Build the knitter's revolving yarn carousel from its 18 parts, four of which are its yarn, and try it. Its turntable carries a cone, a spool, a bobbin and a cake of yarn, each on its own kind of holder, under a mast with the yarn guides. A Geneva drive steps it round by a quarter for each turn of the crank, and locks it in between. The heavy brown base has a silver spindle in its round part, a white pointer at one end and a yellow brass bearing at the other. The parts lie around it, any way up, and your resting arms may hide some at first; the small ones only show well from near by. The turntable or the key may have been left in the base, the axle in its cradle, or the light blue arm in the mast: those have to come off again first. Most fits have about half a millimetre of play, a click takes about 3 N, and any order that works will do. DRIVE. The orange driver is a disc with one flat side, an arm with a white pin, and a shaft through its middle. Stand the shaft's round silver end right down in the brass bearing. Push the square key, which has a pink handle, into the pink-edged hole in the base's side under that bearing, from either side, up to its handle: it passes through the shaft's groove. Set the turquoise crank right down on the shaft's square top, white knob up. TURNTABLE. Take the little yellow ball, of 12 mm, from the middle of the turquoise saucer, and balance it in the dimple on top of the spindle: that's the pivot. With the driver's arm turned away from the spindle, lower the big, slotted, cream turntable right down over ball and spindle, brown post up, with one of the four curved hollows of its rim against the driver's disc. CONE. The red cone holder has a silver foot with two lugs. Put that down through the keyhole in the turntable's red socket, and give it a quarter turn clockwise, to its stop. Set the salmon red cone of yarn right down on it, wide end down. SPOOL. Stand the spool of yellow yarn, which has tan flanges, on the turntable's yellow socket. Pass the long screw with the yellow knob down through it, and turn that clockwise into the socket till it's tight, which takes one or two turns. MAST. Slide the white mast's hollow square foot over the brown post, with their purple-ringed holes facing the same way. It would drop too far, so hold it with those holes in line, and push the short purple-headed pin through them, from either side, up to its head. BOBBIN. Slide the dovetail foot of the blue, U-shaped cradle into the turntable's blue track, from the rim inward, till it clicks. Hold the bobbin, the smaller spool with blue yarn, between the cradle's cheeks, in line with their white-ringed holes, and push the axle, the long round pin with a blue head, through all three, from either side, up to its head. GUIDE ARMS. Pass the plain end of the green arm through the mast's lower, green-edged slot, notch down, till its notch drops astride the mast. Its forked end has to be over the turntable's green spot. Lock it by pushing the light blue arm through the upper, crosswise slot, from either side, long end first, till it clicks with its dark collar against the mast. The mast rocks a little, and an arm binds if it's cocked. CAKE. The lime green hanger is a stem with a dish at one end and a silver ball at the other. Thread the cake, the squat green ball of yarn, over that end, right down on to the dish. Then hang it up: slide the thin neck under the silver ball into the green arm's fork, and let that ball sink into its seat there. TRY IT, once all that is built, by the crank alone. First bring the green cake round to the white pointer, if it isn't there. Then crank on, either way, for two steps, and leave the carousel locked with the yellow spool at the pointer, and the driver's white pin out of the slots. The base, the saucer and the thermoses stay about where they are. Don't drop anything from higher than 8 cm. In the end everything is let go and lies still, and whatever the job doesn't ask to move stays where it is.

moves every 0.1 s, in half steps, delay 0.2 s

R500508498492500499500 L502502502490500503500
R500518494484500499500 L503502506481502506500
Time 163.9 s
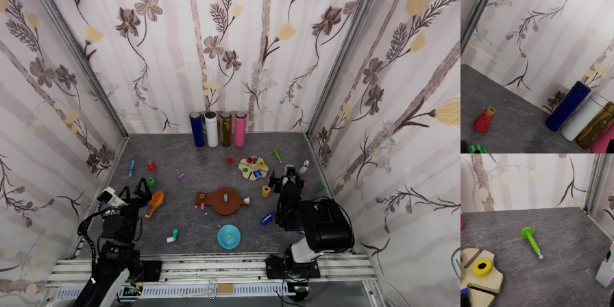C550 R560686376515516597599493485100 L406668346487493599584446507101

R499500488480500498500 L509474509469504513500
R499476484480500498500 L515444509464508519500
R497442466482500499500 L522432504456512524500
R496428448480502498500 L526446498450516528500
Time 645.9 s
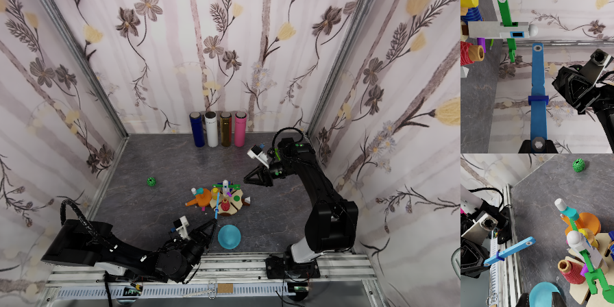C550 R511652346410544493519551584017 L485667309557500582502400499011

L519512518502504498490
L517506513
L515504513
L513502513502502502490
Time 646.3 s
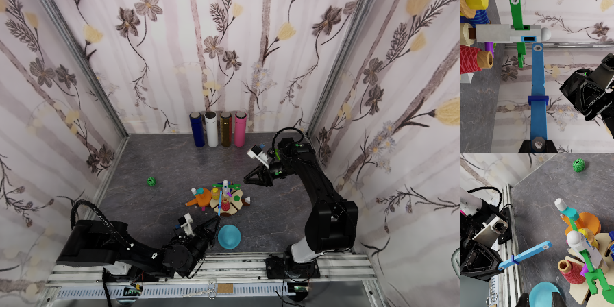C550 R511652346410544493519551584017 L488671313557501582501400500011

L511504513
L511508513
L509510511502502504490
L505508508
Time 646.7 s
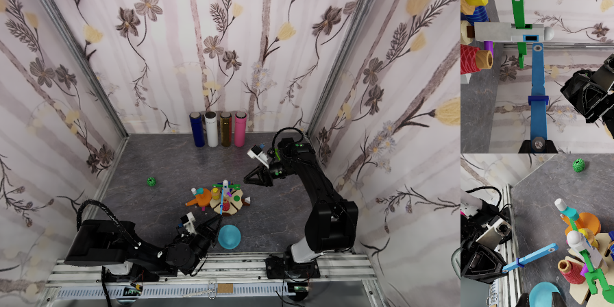C550 R511652346410544493519551584017 L490672314557500582500400500011

L504500504
L504498504
L502500504
L502500504
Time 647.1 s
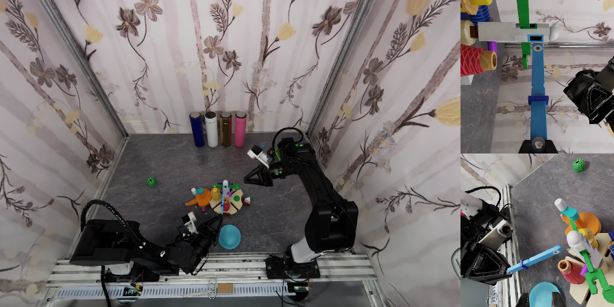C550 R511652346410544493519551584017 L490673315557500582500400500011

hold
hold
hold
hold
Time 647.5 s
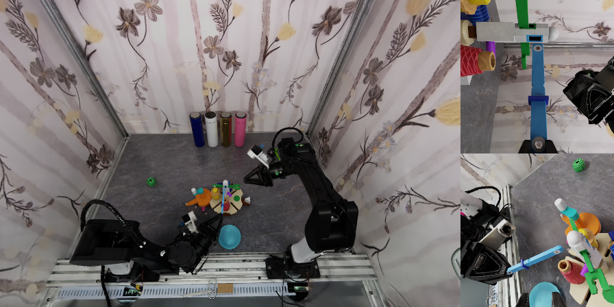C550 R511652346410544493519551584017 L490673316558500582500400500011

hold
hold
hold
hold
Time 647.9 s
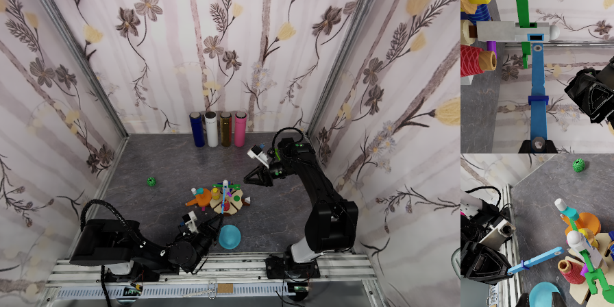C550 R511652346410544493519551584017 L491673316558500581502400499011

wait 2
L502500502
L504504502500498496490
L505504506
L505504512
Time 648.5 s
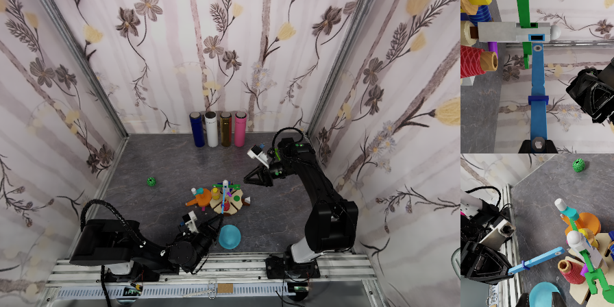C550 R511652346410544493519551584017 L491674316558501582502400499011

L503504516
L503502512
L506504504
L506504500
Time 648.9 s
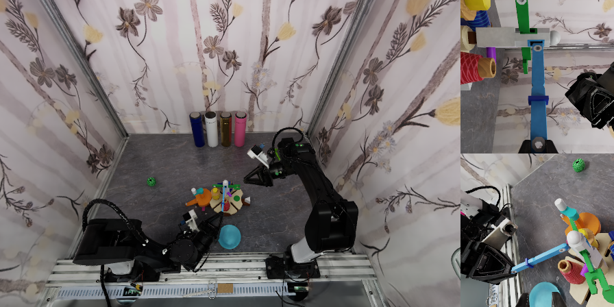C550 R511652346410544493519551584017 L491674318556500583501400499011

L504506498
L504506500
L504506500
L504504498
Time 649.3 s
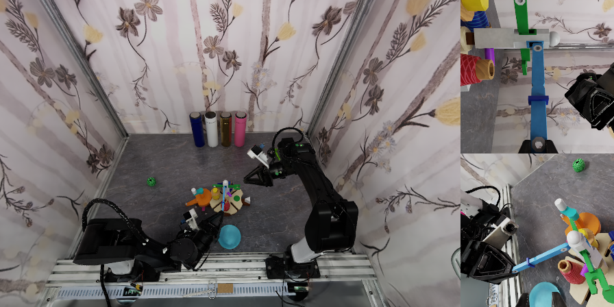C550 R511652346410544493519551584017 L491673318557500582501400499011

L502502500
hold
hold
hold
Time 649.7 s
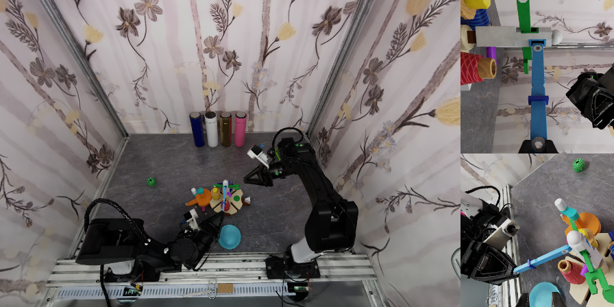C550 R511652346410544493519551584017 L491674318557500582501400499011

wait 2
L500502502
L500502504
L501500506
L501500506
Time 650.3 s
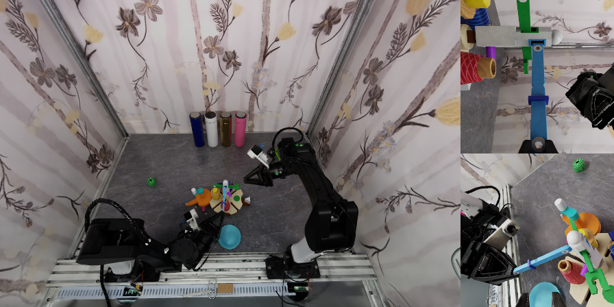C550 R511652346410544493519551584017 L491674318557500582501400499011

L501500506
L502502504
L502502504498502500490
L501502506
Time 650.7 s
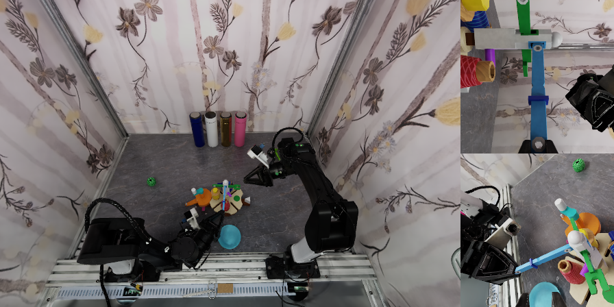C550 R511652346410544493519551584017 L491674319557499582501400499011

L501502508
L503502510
L503502510
L503502510
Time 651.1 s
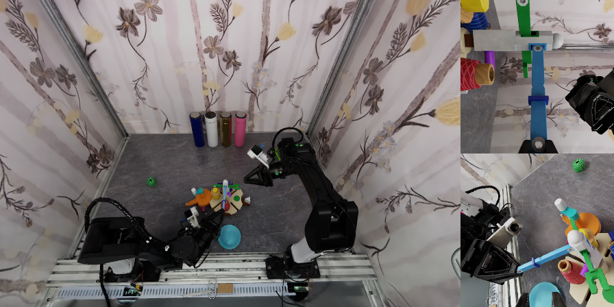C550 R511652346410544493519551584017 L492674321557499582500400499011

L501502510
L500502506
hold
hold
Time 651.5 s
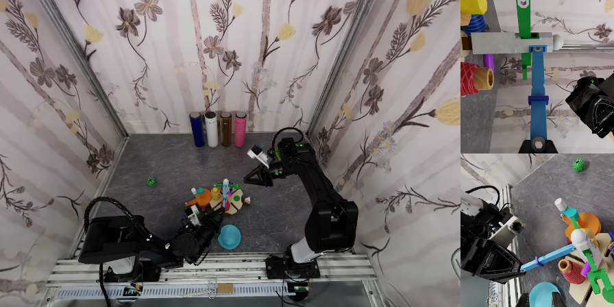C550 R511652346410544493519551584017 L492674322558499582500400499011

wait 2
L498504504491494507490
L493506507483490515490
L493502509485490511490
L491502509491492507490
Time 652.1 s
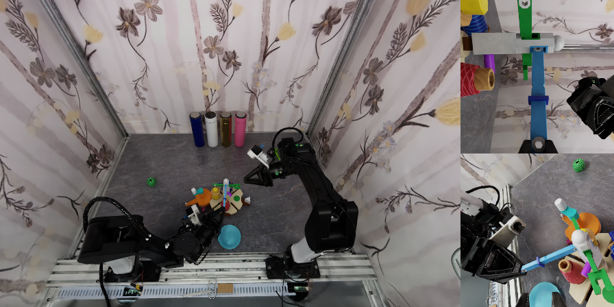C550 R511652346410544493519551584017 L492673323557501582501400501011

L491500509498492502490
L491498509500492500490
L489498515500492500490
L488498521500490500490
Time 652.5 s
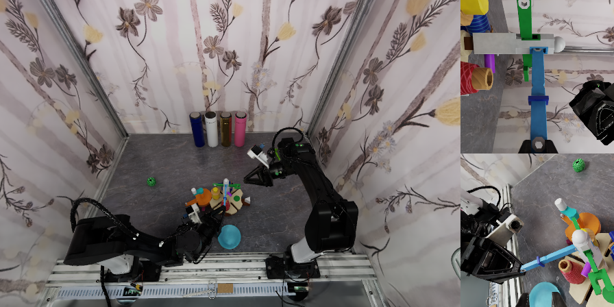C550 R511652346410544493519551584017 L493672323557506582503400505011

L488498525500490500490
L488498523500490500490
L490498523500492500490
L490498525500492500490
L490498527500492500490
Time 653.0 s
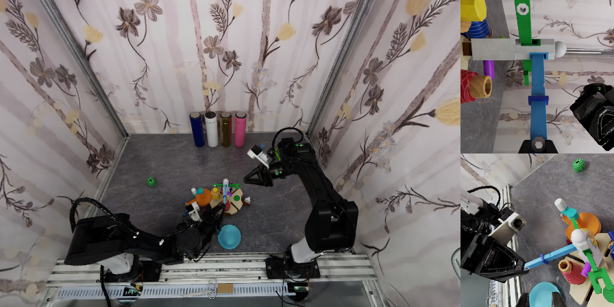C550 R511652346410544493519551584017 L492672325556506583503400505011

L492498527500492500490
L490498521500492498490
L490498523502490498490
L492498523502490498490
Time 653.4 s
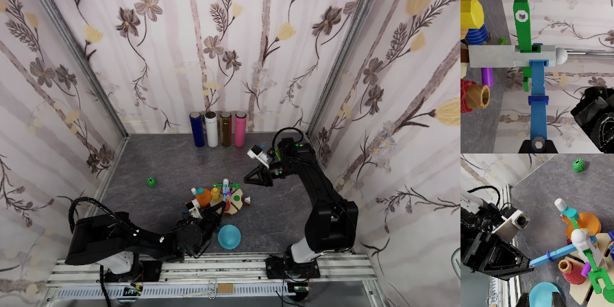C550 R511652346410544493519551584017 L492672328556506582503400506011

L492498521502490498490
L490498523502492500490
L490498523502492500490
L490498521502492500490
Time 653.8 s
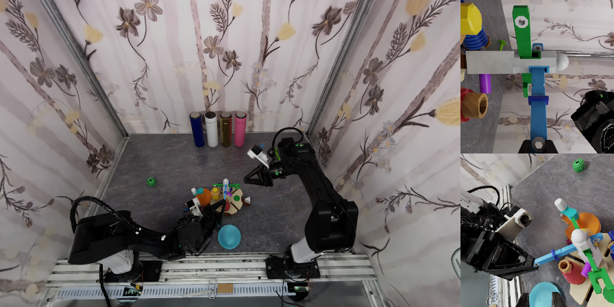C550 R511652346410544493519551584017 L493672330556506583503400506011

L490498523502492500490
L490498525502492500490
L490498521502492500490
L492498523502492500490
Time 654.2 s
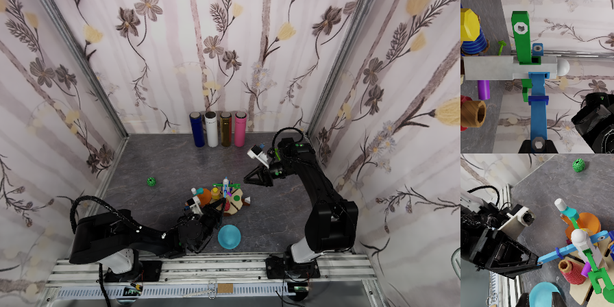C550 R511652346410544493519551584017 L493672332556506583503400506011

L492498523502492500490
L490498521502492500490
L490498521502492500490
L490498523502492500490
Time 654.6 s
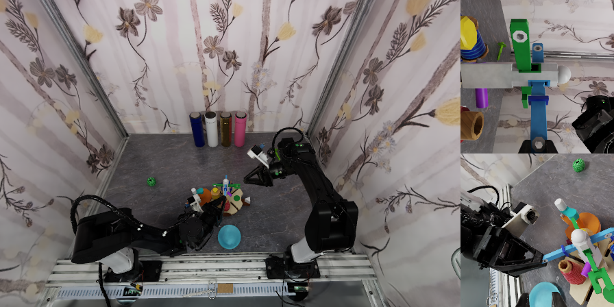C550 R511652346410544493519551584017 L493672334556506583503400506011

L492498525502490500490
L492498527502490500490
L490498525502490500490
L490498523502492500490
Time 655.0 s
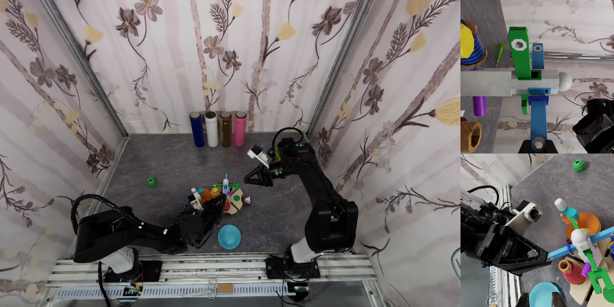C550 R511652346410544493519551584017 L493672336556507583503400506011

L490498521502492500490
L490498521502492500490
L488498521502490500490
L486498521502490500490
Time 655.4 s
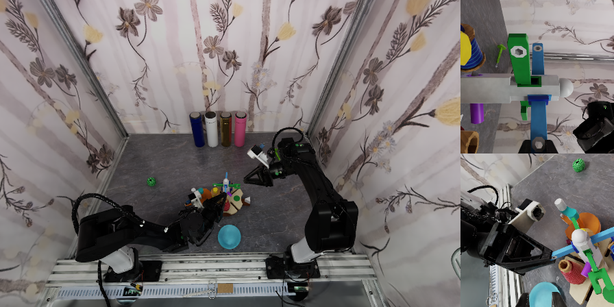C550 R511652346410544493519551584017 L493672337556507582503400506011

L491498515502492500490
L495498510502494500490
L497498508
L498498506502498500490
L500498502
hold
L498498504
L498498504
L498498504
L498498504
L498498504
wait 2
R507512511497504490517 L498500502500498500540
R514524521496506480517 L498502502498498502540
R529540541495512465510 L498502504500498500540
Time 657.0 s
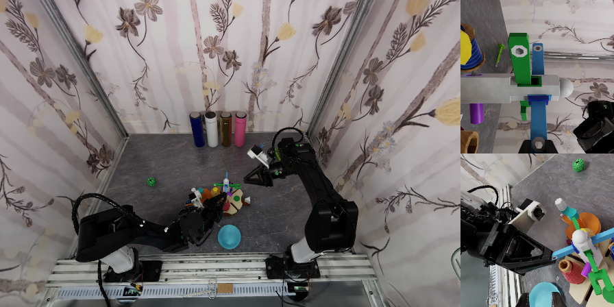C550 R511652346410544493519551584021 L493673337557507582503400506015

R539550559494518457500 L498500502500500500518
R534542551495516463500 L498502500500500500513
R542544556493518461500 L493506489500500504500
R547546560494520457500 L486510481497498508500
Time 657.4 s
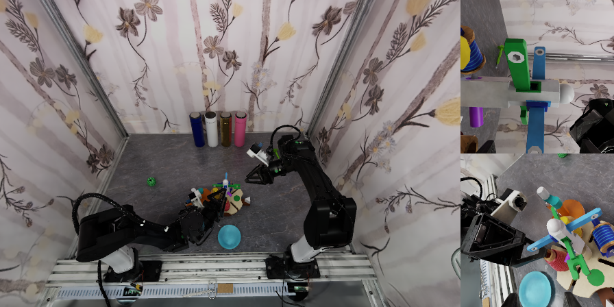C550 R514657351417555496529550582034 L493673338556507583503400506064

R558550573494524453500 L472520474498498524500
R564554576494526451500 L457526466497496538500
R570554576494528449500 L447514488496492548500
R572552576496528450500 L443508509495490556500
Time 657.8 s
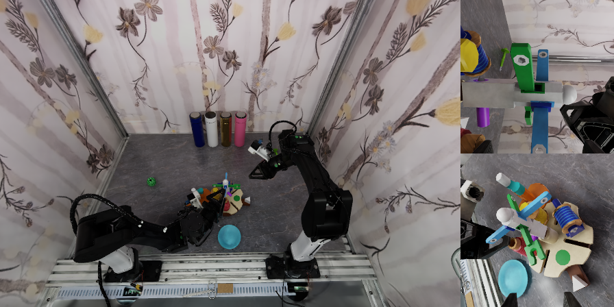C550 R520662359428570501545545577034 L491673337554509583507400507066

R556538555497522462500 L457514514496492548500
R557534557497522462500 L456508524494490550500
R561532561497524460500 L452506524494492554500
R553526557499520466500 L456500520494494544500
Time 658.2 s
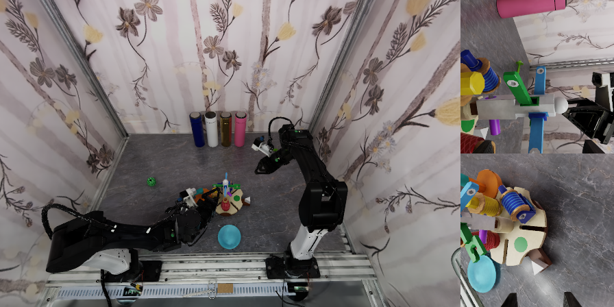C550 R527669368444583505561537570034 L486672338548520585525403508066

R555530561497522466500 L447490516495494542500
R559530567497524466500 L441494511490496545500
R554526569499522468500 L441492509490496543500
R556530571499524466500 L433484504491496541500
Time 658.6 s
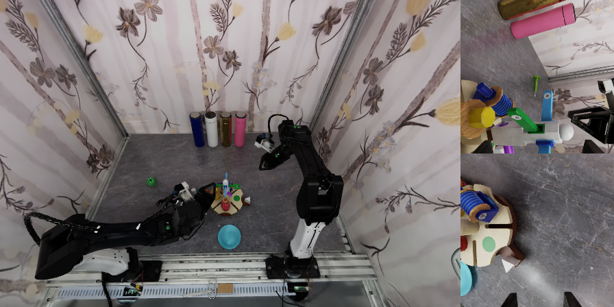C550 R533672376458590509572527564034 L480670342539529587542410512066

R558530573499524466500 L428488498488496543500
R556530577499524466500 L424490496486496543500
R558534577499524464500 L416484491486496543500
R560536573499526464500 L411484485484498543500
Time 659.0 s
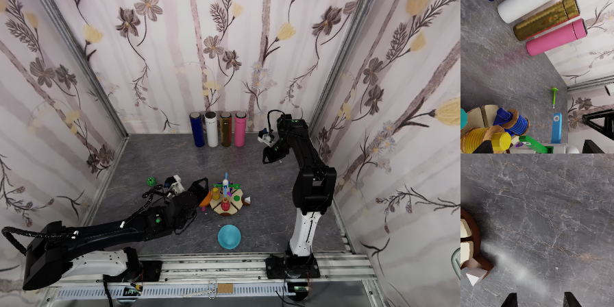C550 R539676388472595513580516557034 L470665345529538588555418517066

R560536569499524464500 L409486480484498543500
R560538569501526464500 L408486476483498541500
R560542571503526462500 L406488474483498541500
R557540563503524466500 L414492475483500537500
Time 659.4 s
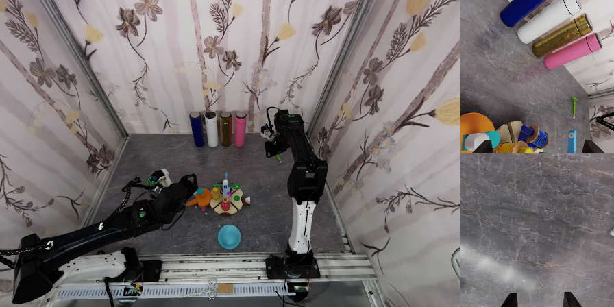C550 R546680400488598516587503549034 L459660346519546587566429523066

R557544563505524466500 L425502486483500535500
R557546565507524466500 L436510497483502533500
R553544561507524468500 L450514502483502531500
R553554559508522471500 L459524513482502529500
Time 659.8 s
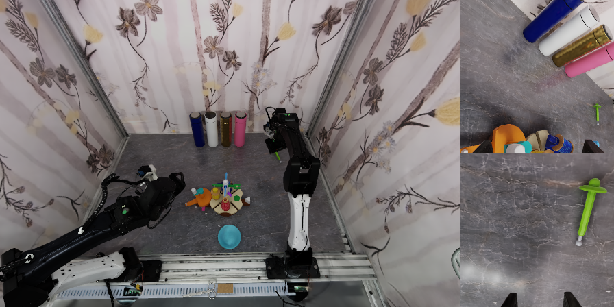C550 R552686410503598519591490540034 L447657345509553585575441529066

R554564553506520472500 L468532523482504529500
R552568551506520474500 L469540532480502528500
R541550542508514481500 L467550535478504528500
R530528527507510487500 L465550539476504526500
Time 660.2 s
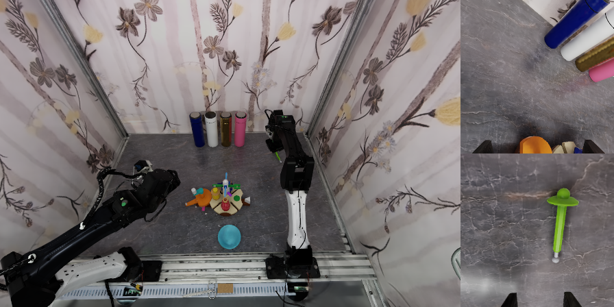C550 R557694417515597519592479533034 L439660349499560580581454536066

R523506516507508491500 L465548537478504524500
R519500514505506492500 L465548537478504520500
R517500509505506492500 L463548535478504518500
R517500509505506492500 L457550539477504516500
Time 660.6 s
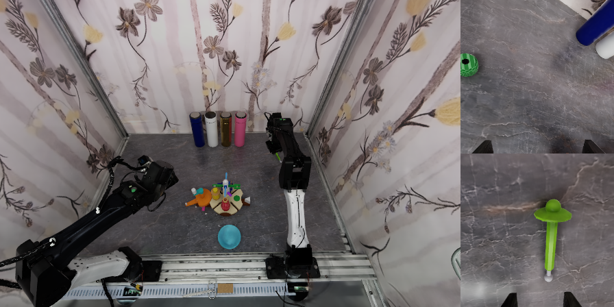C550 R559699420519596519592476530034 L432669356488569571586471543066

R517504507503506492500 L455552536477504514500
R516506505502504494500 L453552534477504512500
R510506505 L453552530477504512500
R506506504 L472532520485506507500
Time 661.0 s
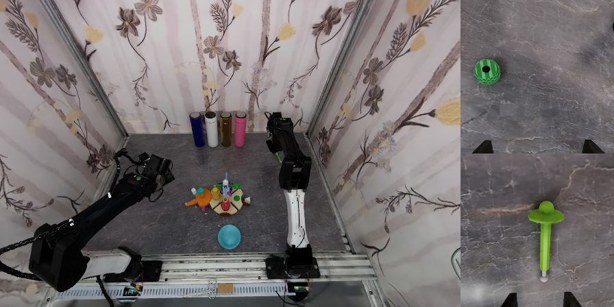C550 R561699420521596521592473528034 L424679362480577560586485548066

R502506500 L470532518486504505500
R498506500 L464536519486504505500
R498506500 L452548522484500505500
R498504498 L465540515486500505500
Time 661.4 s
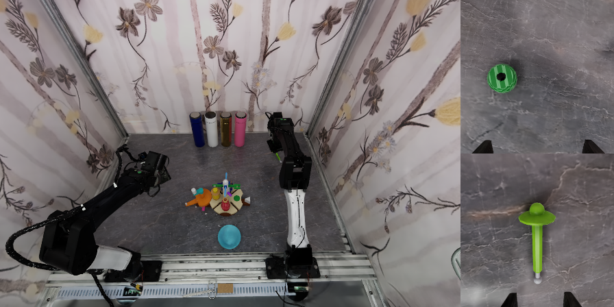C550 R562699421523595521592472527034 L417686366476582552587494549066

R498504498 L475534510490502501500
R498504498 L481526510492502501500
R498504498 L477526510492500499500
R498504498 L479528506492500501500
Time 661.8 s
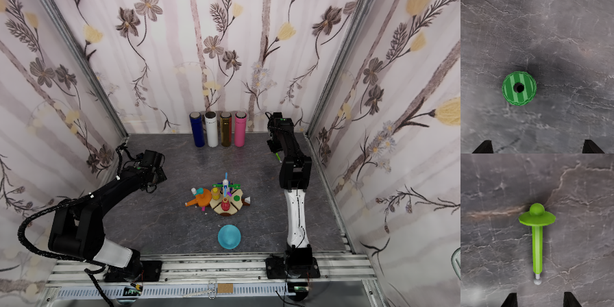C550 R562699421523595521592472527034 L410693369473585545586500551066

L486522505
L492516503496500500500
L492516501
L490518499494500500500
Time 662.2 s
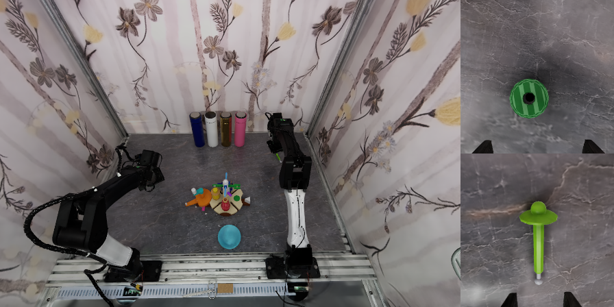C550 R562700421523595521592472527034 L406696370472587542585502552066

L490518499494500500500
L490518499494500500500
L494512498
L498508498
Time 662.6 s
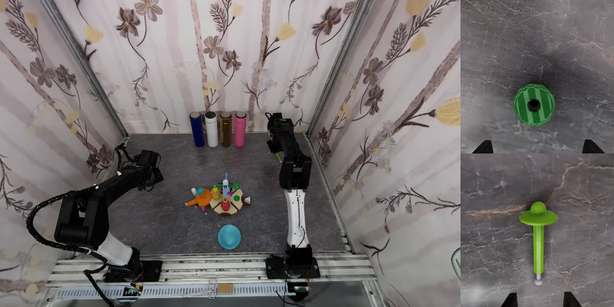C550 R562700421523595521592472527034 L404699371472587540585503553066

L502504498
L502504496
L502504496
L502504496
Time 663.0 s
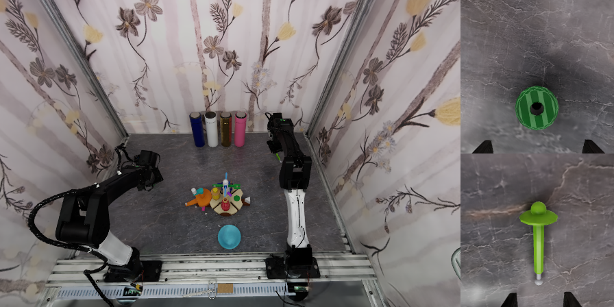C550 R562700421523595521592472527034 L404700371472588539585503553066

L502504496
L500504496
L500502496
L500502496
L500502496
L500502496
L500502496
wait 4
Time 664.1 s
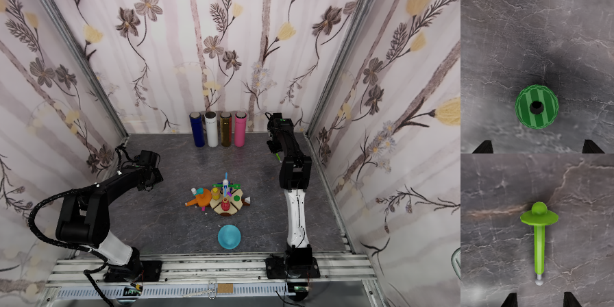C550 R562700421523595521592472527034 L404700371472588539585504553066

R505518506
R509534511502500500500
R511546513504500500500
R513542513
R513526517506500500500
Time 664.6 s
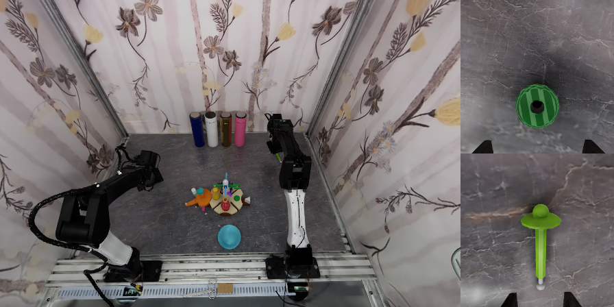C550 R562703421523595520592472527034 L404700371472588539585504553066

R512510523510500501500
R510512519508500501500
R509520513
R509518511
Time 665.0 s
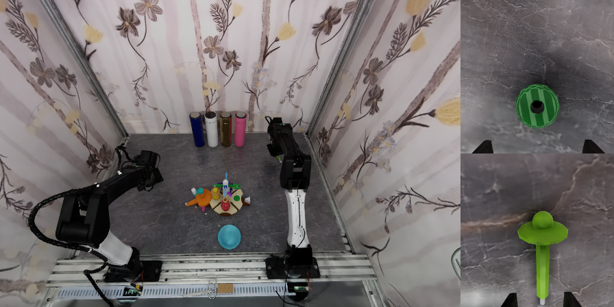C550 R563708422522595521592472527034 L404700371472588539585504553066

R507520511
R509526509
R508526505
R508524503
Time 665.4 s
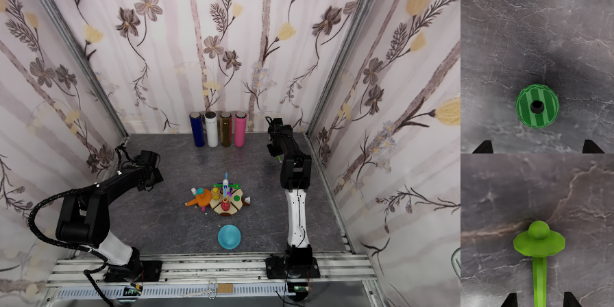C550 R564709424522595523592472526034 L404700371472588539585504553066

R506520500
R506518500
R506518500
R506516500
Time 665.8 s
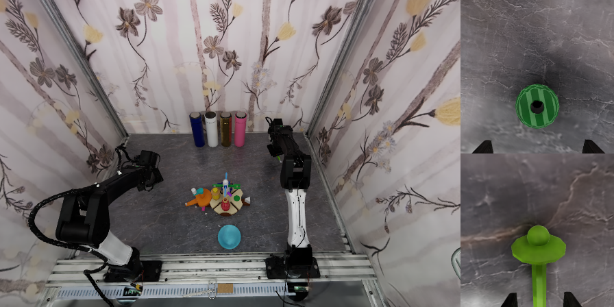C550 R564710424522595524592472526034 L404700371472588539585504553066

R504514498
R502508500
hold
hold
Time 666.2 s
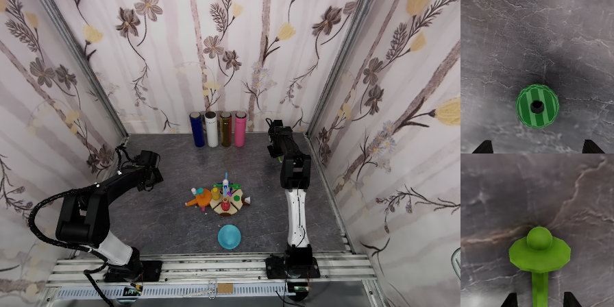C550 R565712424522595522592472526034 L404700371472588539585504553066

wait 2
R500498502500500500466
R500498502500500500466
R500498502500500500486
R500498500500500500492
